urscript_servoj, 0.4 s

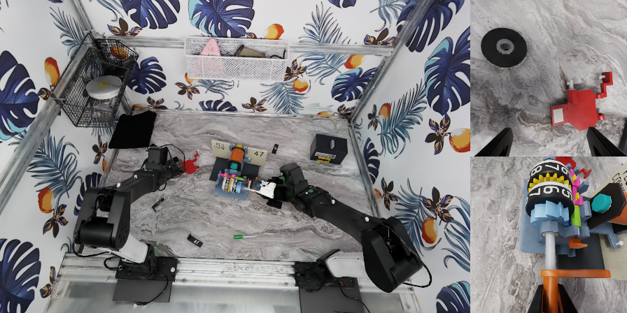R joints 30 76 37 -9 -20 -48, 267 -82 105, 37 62 -69, 93 -20 32, 14. L joints -5 88 41 -4 -2 -33, 375 282 65, 63 -1 -78, 38 -87 31, 73. Camera -144 17 936, 56 0 -83, 3 -100 2
servoj([0.5301, 1.3277, 0.6537, -0.1549, -0.3485, -0.8370]) # right
rq_move(216) # right
servoj([-0.0826, 1.5404, 0.7196, -0.0669, -0.0388, -0.5772]) # left
rq_move(54) # left

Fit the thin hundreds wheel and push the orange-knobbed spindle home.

servoj([0.5301, 1.3271, 0.6524, -0.1532, -0.3483, -0.8370]) # right
rq_move(255) # right
servoj([-0.0281, 1.6437, 0.7536, 0.0469, -0.1883, -0.3683]) # left
rq_move(52) # left
